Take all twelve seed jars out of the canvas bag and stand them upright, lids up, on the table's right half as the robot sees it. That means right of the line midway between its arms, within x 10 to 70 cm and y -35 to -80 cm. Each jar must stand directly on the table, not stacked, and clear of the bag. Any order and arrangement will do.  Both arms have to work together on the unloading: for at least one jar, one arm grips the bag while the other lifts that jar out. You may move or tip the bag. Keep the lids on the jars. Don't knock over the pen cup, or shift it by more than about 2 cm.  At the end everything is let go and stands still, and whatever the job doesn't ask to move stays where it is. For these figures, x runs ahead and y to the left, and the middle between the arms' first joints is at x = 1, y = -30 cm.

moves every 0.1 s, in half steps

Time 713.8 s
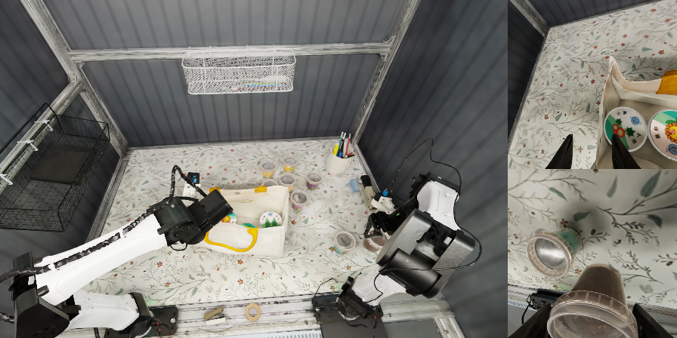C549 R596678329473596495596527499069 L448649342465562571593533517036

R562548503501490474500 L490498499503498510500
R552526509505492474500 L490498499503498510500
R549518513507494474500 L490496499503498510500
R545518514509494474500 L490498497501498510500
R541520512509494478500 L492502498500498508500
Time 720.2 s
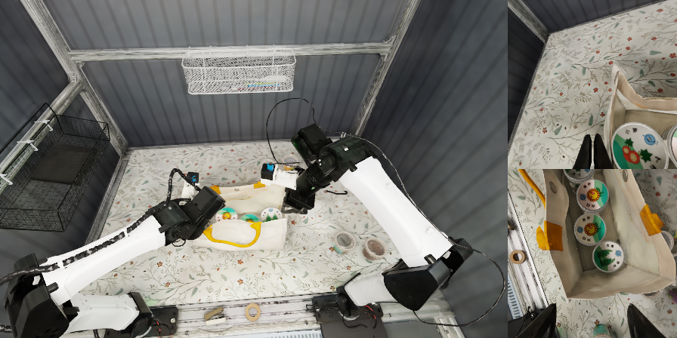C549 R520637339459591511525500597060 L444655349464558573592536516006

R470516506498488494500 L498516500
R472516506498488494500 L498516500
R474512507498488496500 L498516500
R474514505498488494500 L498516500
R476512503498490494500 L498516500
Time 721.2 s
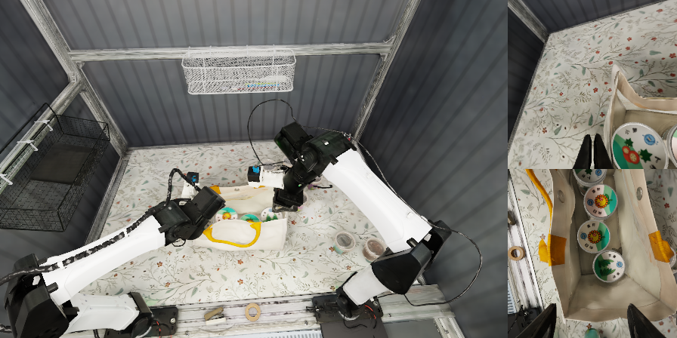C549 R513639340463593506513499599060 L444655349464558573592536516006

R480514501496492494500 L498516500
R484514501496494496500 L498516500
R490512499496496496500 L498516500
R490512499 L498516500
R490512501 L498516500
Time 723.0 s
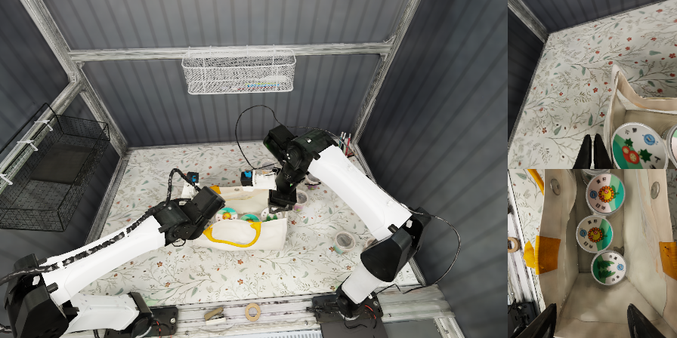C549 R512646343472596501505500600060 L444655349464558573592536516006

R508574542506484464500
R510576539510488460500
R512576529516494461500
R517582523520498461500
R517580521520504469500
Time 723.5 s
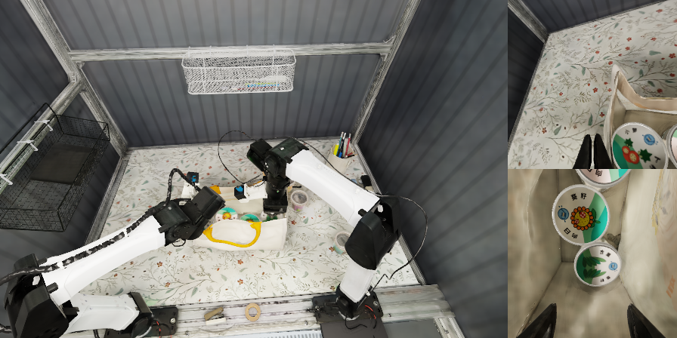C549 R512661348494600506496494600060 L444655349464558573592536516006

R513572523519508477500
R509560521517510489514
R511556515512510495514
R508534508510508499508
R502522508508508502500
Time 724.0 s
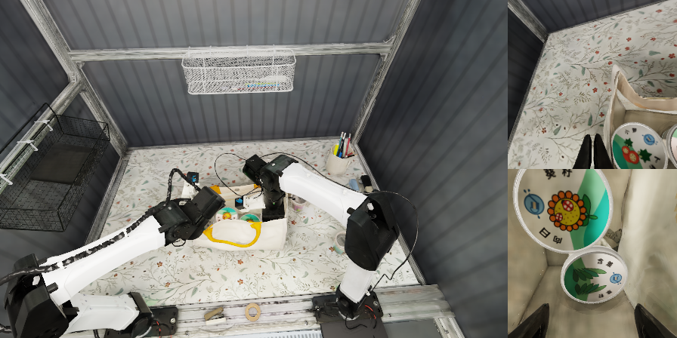C549 R513672349502599511498489599073 L444655349465558573592536516006

R498514506510506507500
R500510502506506504500
R504510498506506504500
R502506500506506506500
R504504496504506504500
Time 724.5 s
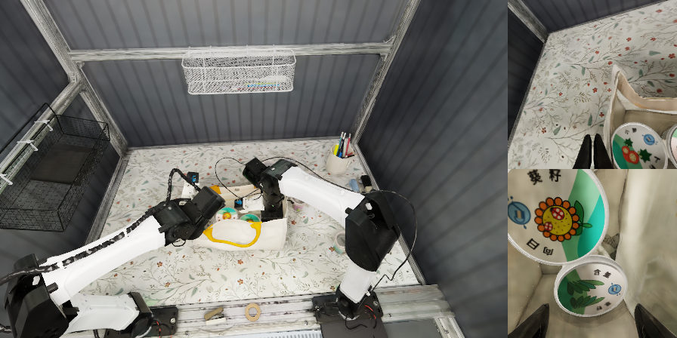C549 R512676351500599514499486599073 L444655349465558573592536516006

R504504498504506504500
R504504498506506506500
R506510496504506506500
R506510494504506506500
R504502498504506506500
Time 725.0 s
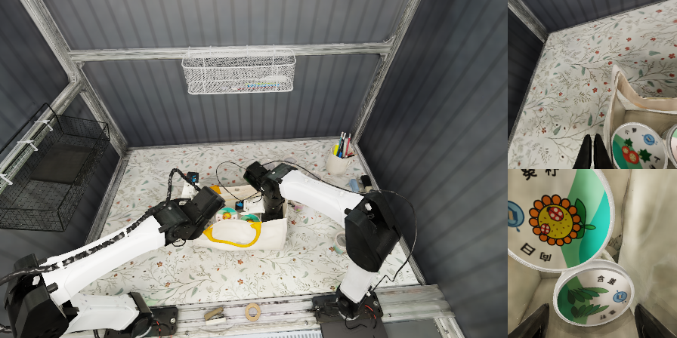C549 R513679350499599515501485599073 L444655349465558573592536516006

R504496498504504504500
R504492498504504504500
R506492496504504504500
R506492496502504504500
R508492494
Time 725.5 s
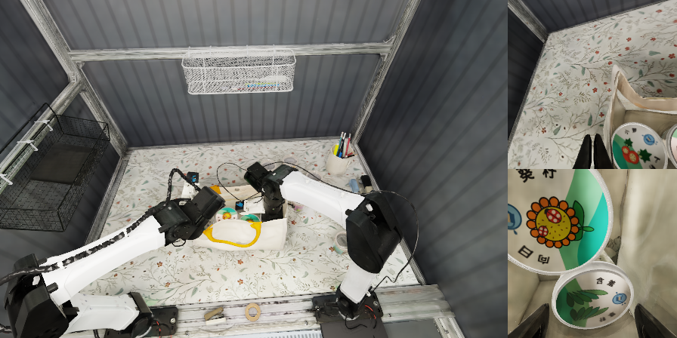C549 R512679350498599516501484599073 L444655349465558573592536516006

R506492496
R506498496
R504502498
hold
hold
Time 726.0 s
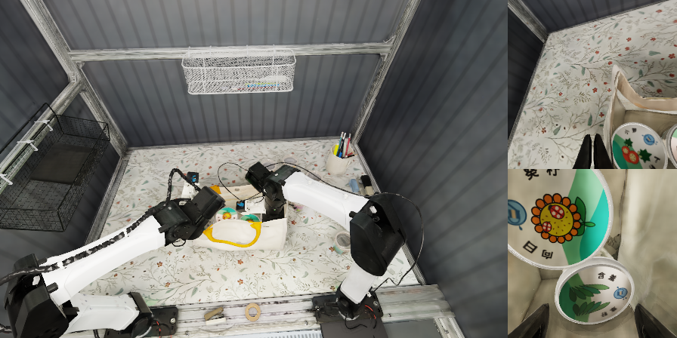C549 R513678350498599517502483599073 L444655349465558573592536516006

hold
R502502502502502492509
R504502504503502484509
R504504506505502480500
R502506506503500476500
R500506504503498480511
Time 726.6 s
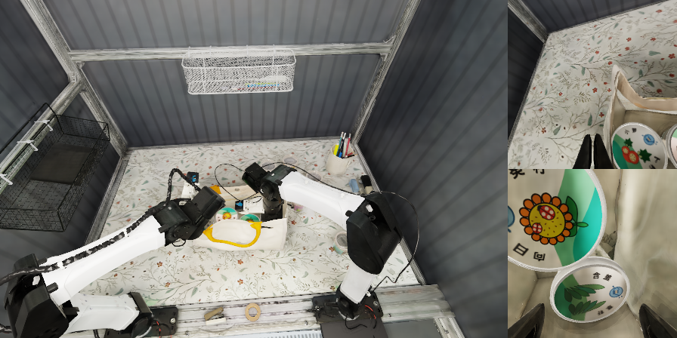C549 R513678351503598520503480598083 L444655349465558573592536516006

R502506504501500486511
R504504500499498490506
R502506494496498492500
R502506494496498492500
R502506494496498492500
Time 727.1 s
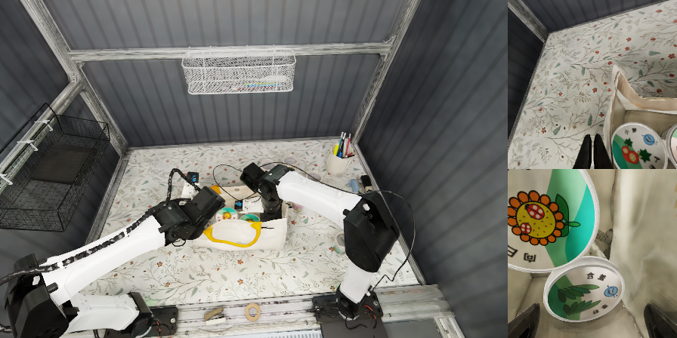C549 R513678352506598521503479598089 L444655349465558573592536516006

R500516496498498492500
R498526500
R498534504502500496500
R498540506
R498536506
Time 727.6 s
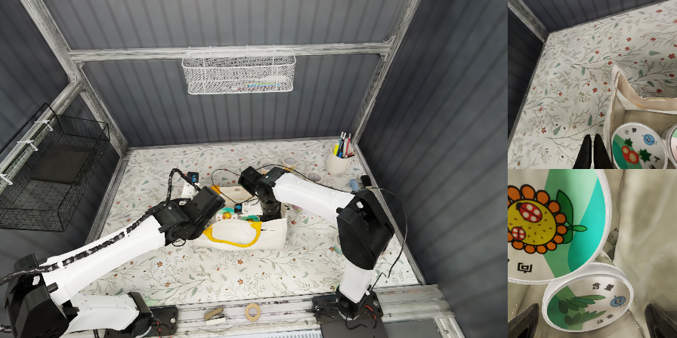C549 R514682352509598520502480598091 L444655349465558573592536516006

R496532508
R495528510506498502500
R495526510508498502500
R495526510508496502500
R495522512508496502500
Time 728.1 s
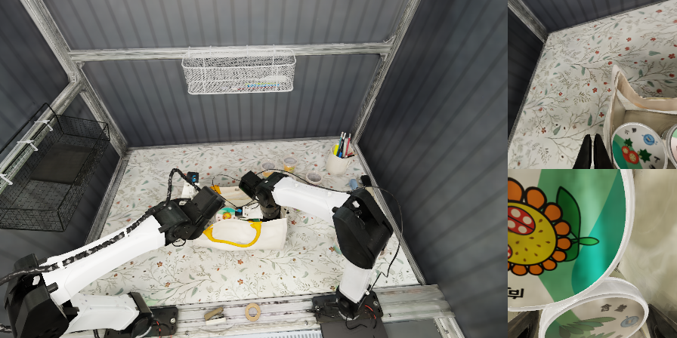C549 R514686351509597520501479598091 L444655349465558573592535516006

R497520512510496503500
R497522512508494500500
R497516510508494500500
R497508510506494500500
R498508508506496500500
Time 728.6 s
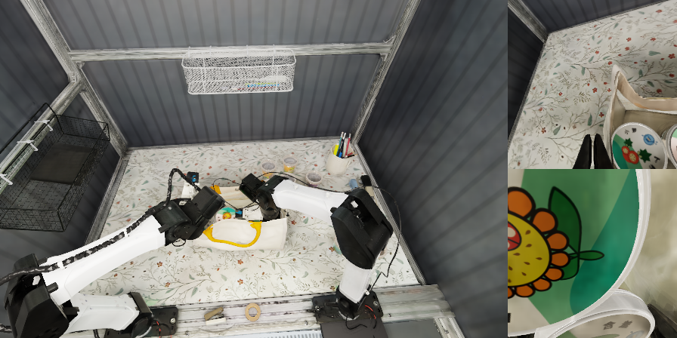C549 R514688352509597522501477597091 L444655349465558573592535516006

R500506508506496500500
R500506506504496500500
R500506506504496500500
R500502506
R500502506
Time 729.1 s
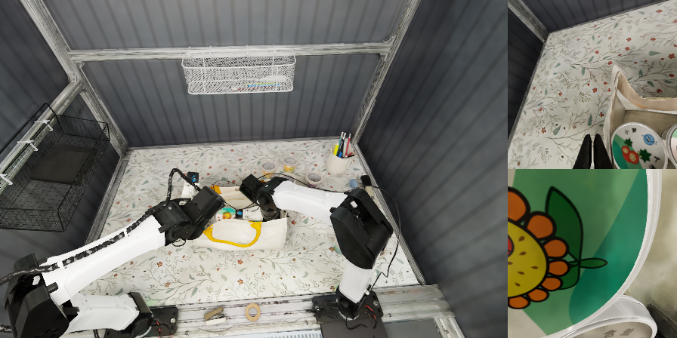C549 R514689352508597524500476597091 L444655349465558573592535516006

R500500504
hold
hold
hold
R502498500500500500494
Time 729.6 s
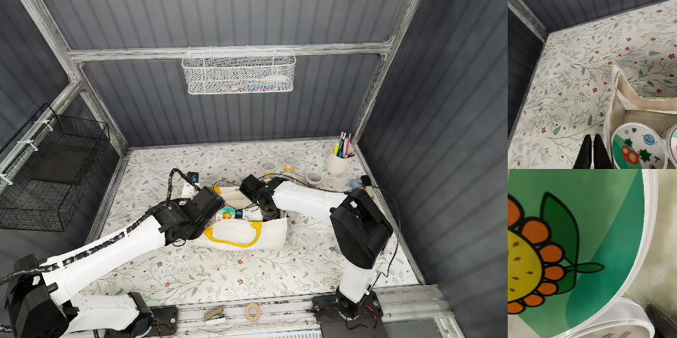C549 R513689353508597524499476597090 L444655349465558573592535516006

R502498500500500500494
R502498500500500500489
R502498500500500500489
R500498500500500500489
R500498500500502500494
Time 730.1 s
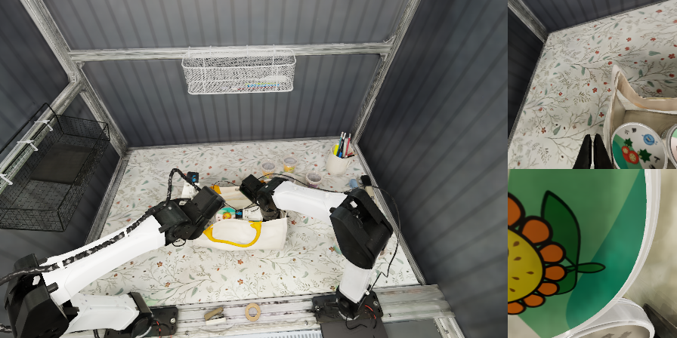C549 R513690353508597525499475597085 L444655349465559573592535516006

R500498500500502500494
R500498500500502500494
R500498500500500500504
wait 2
R498484502502500504500
R498472502504498506500
R498454504507496512500
R496440508511496521500
R496432508513496519500
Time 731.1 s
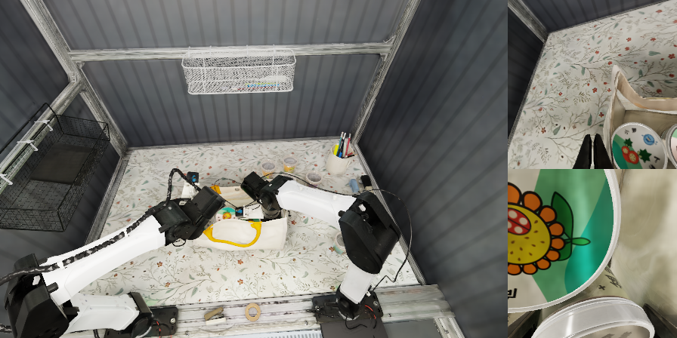C549 R513684353503596529499471596085 L444655349465559573592535516006

R500436508513496515500
R502442504510496507500
R502442504508496502500
R498434506506496502500
R498426506506496502500
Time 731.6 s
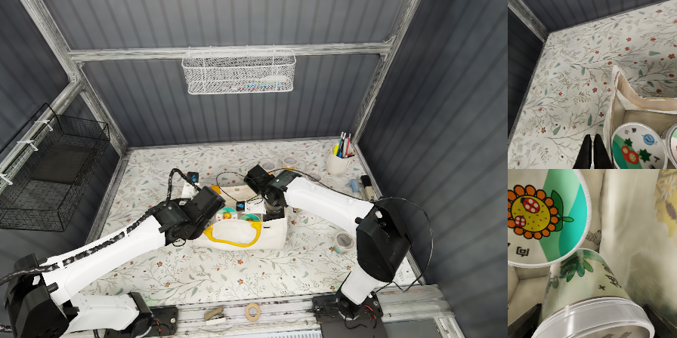C549 R514675354500595532498468595085 L444655349465559573592535516006

R498422502504496504500
R500424496500496504500
R497424490493494510500
R493422484487494513500
R497430480481494513500
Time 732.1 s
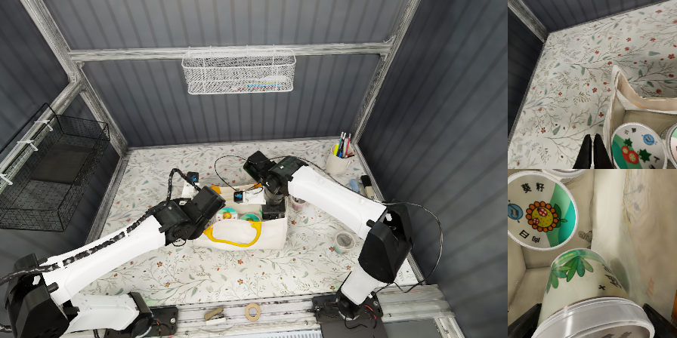C549 R512663354497595531498469595085 L444655349465559573592535516006

R501440478477496509500
R505452476478496507500
R501464476478496505500
R495464478482496507500
R493458480488498507500
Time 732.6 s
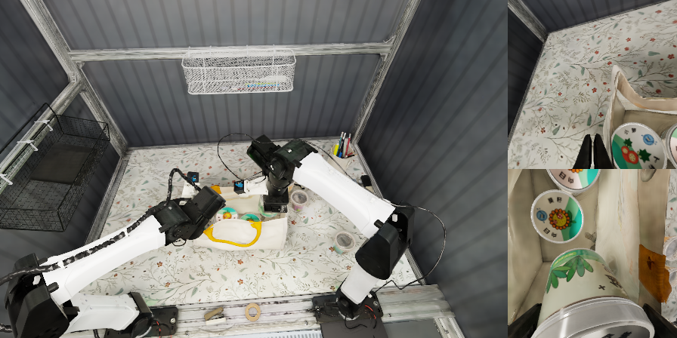C549 R512651351490597523498477597085 L444655349465559573592535516005

R489442479495498514500
R487432479501498518500
R491420479507498524500
R499406478514498529500
R503406478516500529500
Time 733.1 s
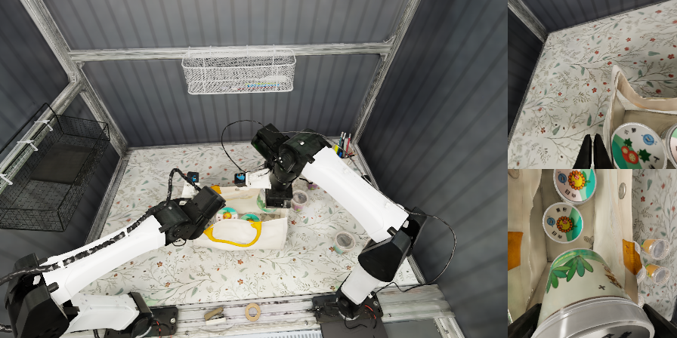C549 R512641349484595525499475597085 L444655349465559573592535516005

R517402487520500529500
R526406497520498529500
R526420503519498525500
R539434516519498519500
R547444521517494515500
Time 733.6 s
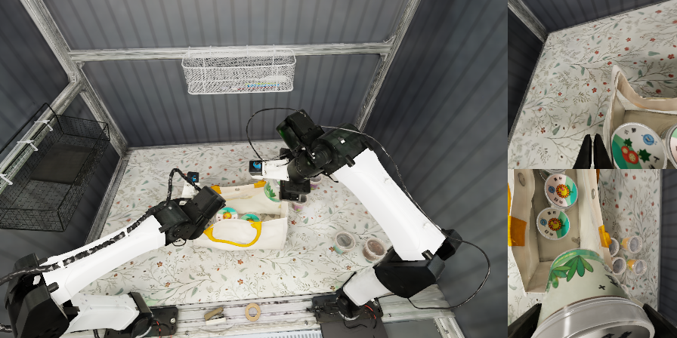C549 R520626349473589537505463593085 L444655349465559573592535516005

R561462527516494509500
R565476530514494505500
R563490525510492501500
R561506525506492498500
R559518527502490496500 L505494516500510504496
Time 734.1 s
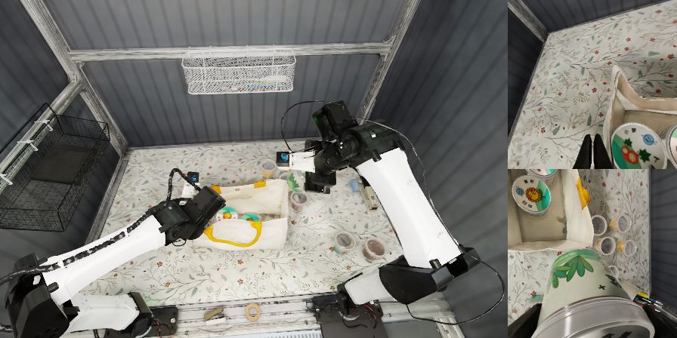C549 R537625355477588541508460591085 L444655349465559573592535516005

R559522527502490494500 L510486533500518506496
R557524529502490494500 L517478555499528510496
R554526531504490492500 L522468569499536512496
R552528533504490492500 L524460575501540514496
R552532539504492492500 L528450580501544516496
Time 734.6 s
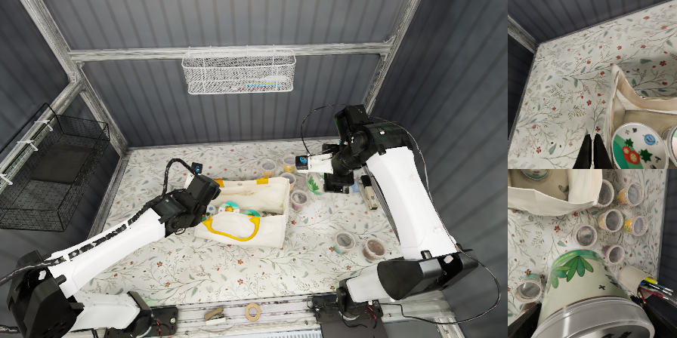C549 R552633358485592537505464593085 L445655359472559576593536506005

R552534541504492492500 L532442578503546520496
R552540545504492492500 L536436576505548522496
R552546547502494492500 L541434562507544522496
R553550549503494490500 L543432550507542524496
R555552551503494490500 L544432536507536524496
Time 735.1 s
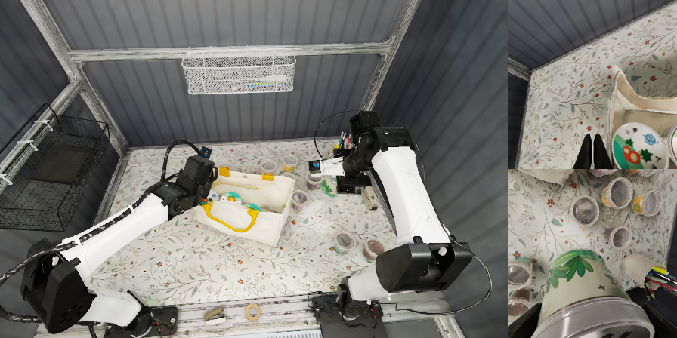C549 R563641362491594534503466594085 L449650371481558579590542491005

R557552549503496488500 L545434528507532524496
R559552549501496488500 L545438518507528522496
R561552549501496488500 L548438511507526524496
R564556547501496488500 L550438505509526525496
R564558545501496486500 L550438503509524525496
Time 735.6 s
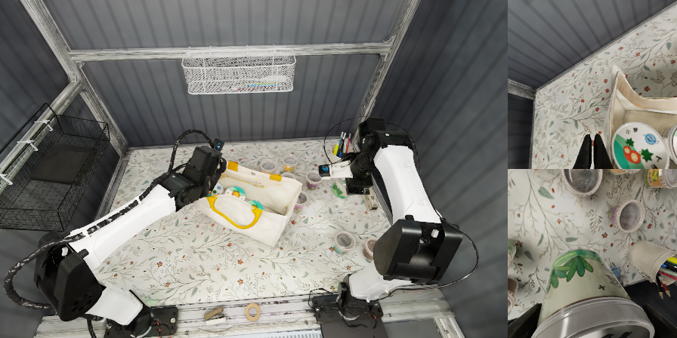C549 R577653368499596529501471596085 L457643377485554583584550482005

R562560543501498486500 L548440501507522524496
R560560545501498486500 L548440501507520524496
R560562543501498488500 L546442500507520524496
R560566541501498488500 L542444498507518524496
R556570539503498490500 L536448498507516522496
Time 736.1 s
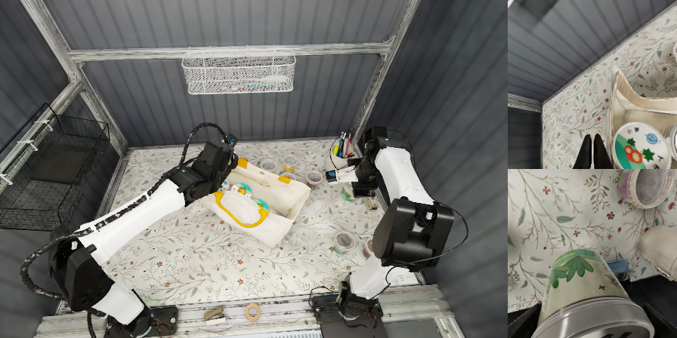C549 R587665373505596526500474597085 L465637378487551585579557478005

R550574537503498490500 L532452496507516520496
R538570534504498492500 L528456496507514518496
R530566534506498492500 L524458495505514518496
R518542529508498494500 L520464495505512516496
R514536529508498496500 L518466495503512516496
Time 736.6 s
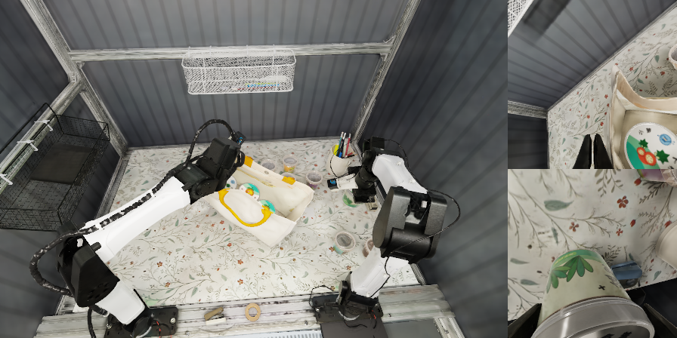C549 R593678376509596525499475597085 L469634379488548587575562477006

R513534527510498497500 L518466495503512514496
R511538523508500498500 L520464495503512516496
R509540515 L520464495505512516496
R507528514 L516466493503510514496
R507522512 L510472495503510512496
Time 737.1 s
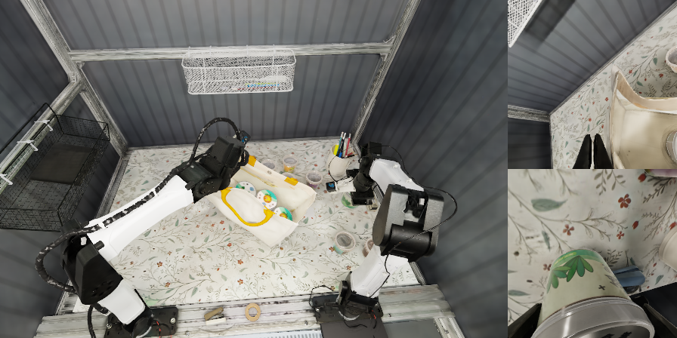C549 R593684378510596527498473596085 L472632379488547588573564475006

R505520510502500500500 L506474494503508510496
R506520508 L504474494503508510496
R504522504 L504474494503508510496
R504524502498500502500 L504474494503508510496
R504520502 L502476494503508510496
